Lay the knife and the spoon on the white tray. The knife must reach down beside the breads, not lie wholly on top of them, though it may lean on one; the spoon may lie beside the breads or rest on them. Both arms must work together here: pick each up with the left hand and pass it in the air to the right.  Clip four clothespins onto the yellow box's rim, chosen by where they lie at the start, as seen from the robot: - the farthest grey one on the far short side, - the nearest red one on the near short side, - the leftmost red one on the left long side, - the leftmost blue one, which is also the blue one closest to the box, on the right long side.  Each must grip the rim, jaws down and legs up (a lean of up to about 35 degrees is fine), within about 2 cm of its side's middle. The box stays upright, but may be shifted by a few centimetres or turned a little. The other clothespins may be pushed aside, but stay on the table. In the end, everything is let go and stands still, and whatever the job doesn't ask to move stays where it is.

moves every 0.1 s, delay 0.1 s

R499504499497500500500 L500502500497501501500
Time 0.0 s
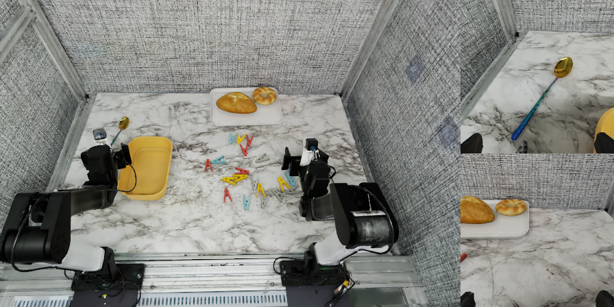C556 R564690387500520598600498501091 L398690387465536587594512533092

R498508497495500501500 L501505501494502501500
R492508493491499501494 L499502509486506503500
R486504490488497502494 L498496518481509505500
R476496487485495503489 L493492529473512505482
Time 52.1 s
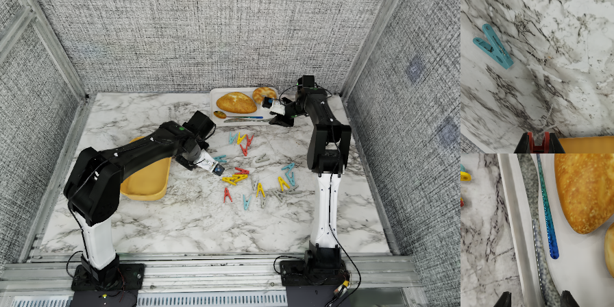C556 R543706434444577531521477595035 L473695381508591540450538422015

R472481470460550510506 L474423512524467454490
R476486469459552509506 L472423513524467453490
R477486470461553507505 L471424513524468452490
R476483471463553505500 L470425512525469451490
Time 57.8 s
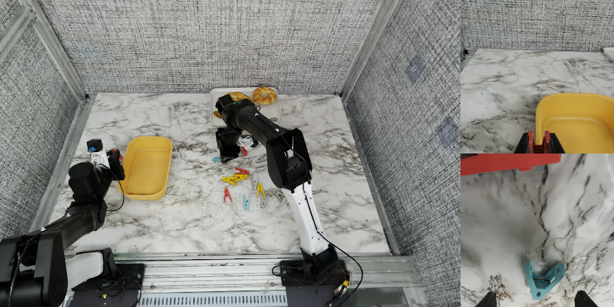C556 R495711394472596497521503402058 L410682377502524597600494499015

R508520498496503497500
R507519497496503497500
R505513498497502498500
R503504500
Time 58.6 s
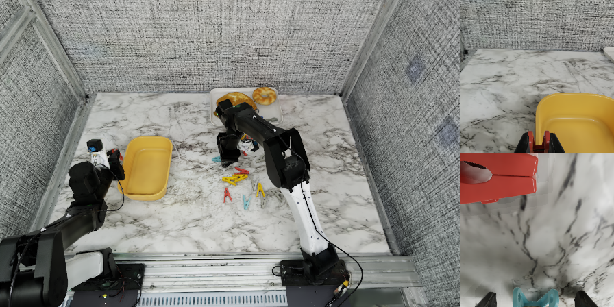C556 R496717392474596493519498402048 L410682377502524597600494499015

R502499501500500500462
R502499501500500500480
R501499500500500500486
R501499500500500500486
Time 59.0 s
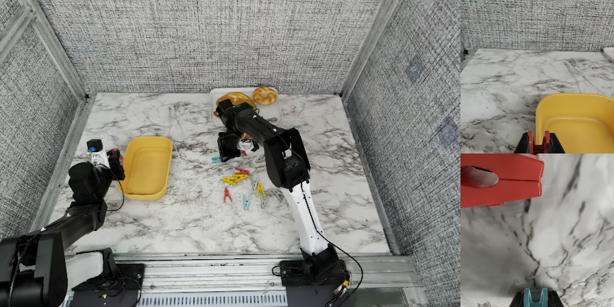C556 R497717392474596493519498402016 L410682377502524597600494499015

R501499500500500500486
R500496502504497499490
R499492504507495498490
R493476505518487495490
R488459506528480492490
R481441505538473490490
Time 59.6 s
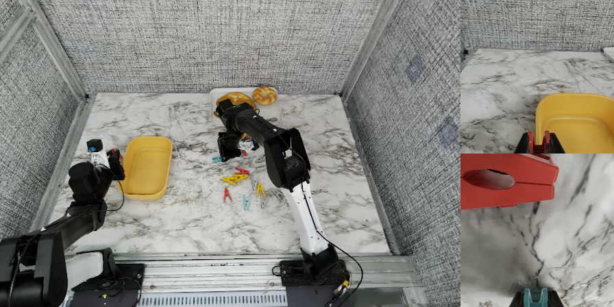C556 R497716393477597497524502403016 L410682377502524597600494499015

R471426505544469490490
R466421506547468490490
R466423508548469489490
R467433507547471486490
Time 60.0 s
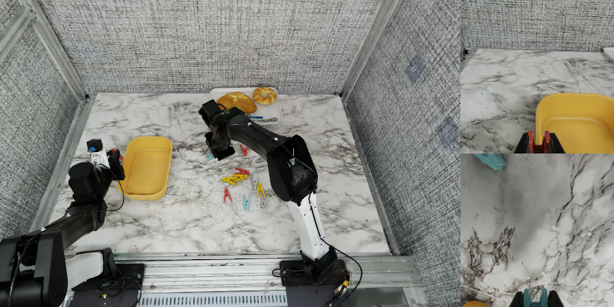C556 R491703390484597520550526417016 L410682377502524597600494499015

R467439507546473484490
R465443506546475482490
R464443505546477481490
R463444502546481479490
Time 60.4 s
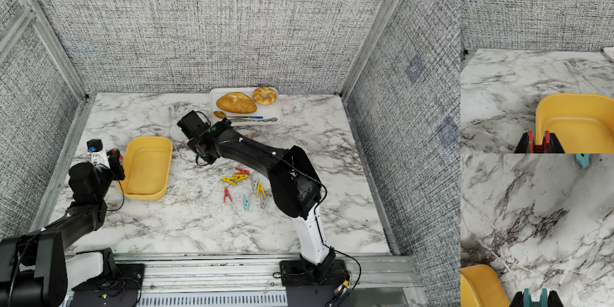C556 R479691387488583554580541455016 L410682377502524597600494499015

R462445501546484479490
R461449499545488478490
R461457497543492477490
R461469495539497477490
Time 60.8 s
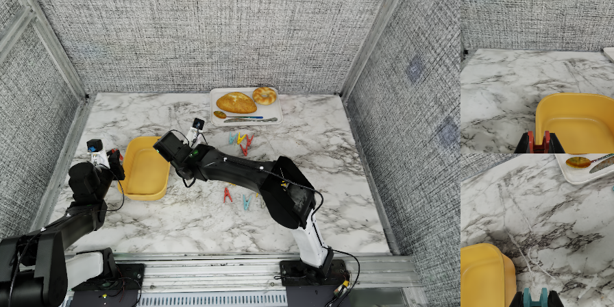C556 R468684383490563577593533485016 L410682377502524597600494499015

R462482493534501478490
R467489494526502485490
R471487495520502492490
R481480498514502500490
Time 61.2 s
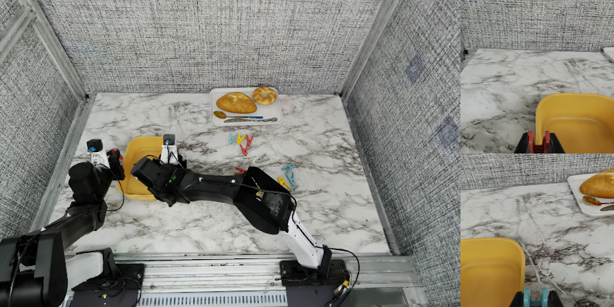C556 R455687379498538592600506500016 L410682377502524597600494499015

R486478500510502504490
R490478500507501506490
R491480499506501506490
R491483498505500506490
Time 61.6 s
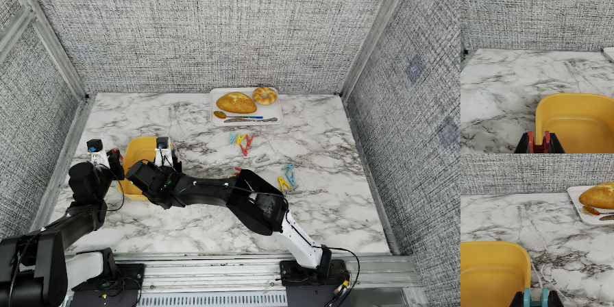C556 R453686380500533595600503499016 L410682377502524597600494499015

R491483498505500506490
R491484498505500506490
R491484498505500506490
R492485498504500505490
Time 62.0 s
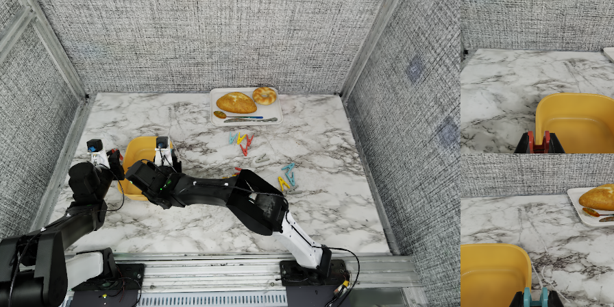C556 R453685380500531595600504499016 L410682377502524597600494499015

R494489498503500504490
R497494499
R500498500
hold
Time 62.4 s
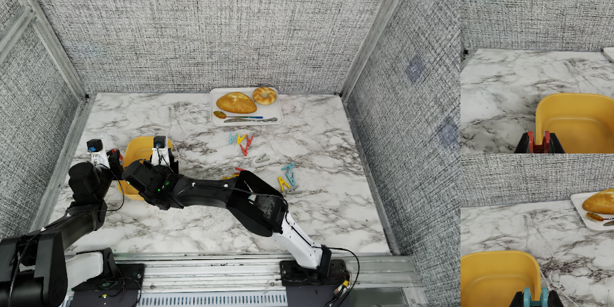C556 R451681379498528596600508499016 L410682377502524597600494499015

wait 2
R501504500 L499503500499500500490
R501507500499500498490 L499506501498500499490
R500509500 L498508501497500499490
R501512500498500497490 L499511501496501499490
R500515500498500497490 L499512501496501499490
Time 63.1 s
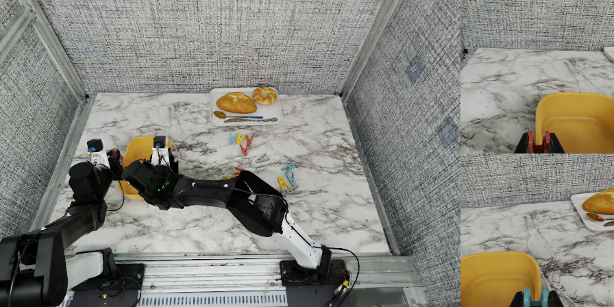C556 R451681379498528596600508499016 L410683377502525597600494499015

R501516500498500496490 L499513500496501499490
R501514500498500497490 L500511500496501499490
R501514500498500497490 L500511500496501499490
R501514500498500497490 L500512500496501499490
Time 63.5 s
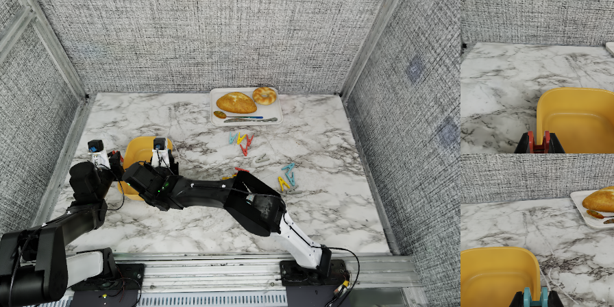C556 R451684379499529596600506499016 L409685378502527596600493500015

R501516500498500496490 L500515500495501499490
R501515500498500496490 L500514500495501499490
R501515500498500497490 L500513500496501499490
R501514500498500497490 L500513500496501499490
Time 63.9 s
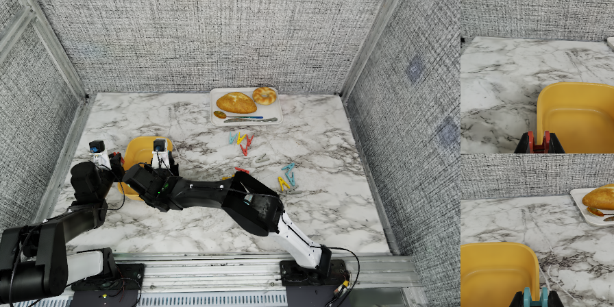C556 R450687379500529596600504499016 L409688378502530595600493500015

R501515500498500497490 L500514499495500499490
R501514500498500497490 L501511499496500499490
R501515500498500497490 L500511499496500499490
R501515500498500497490 L500514499495501499490
